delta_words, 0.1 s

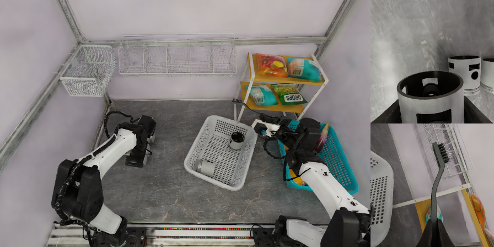R 301 576 502, -43 13 89, 33 -90 29, 8. L -226 738 412, -27 95 17, 10 -15 98, 67. Camera 852, -1 78 63, 100 2 0

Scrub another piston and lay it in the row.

R right 0 close 8 L left 9 down 18 near 32 tipnear 9 ccw 1 tipleft 2 close 17
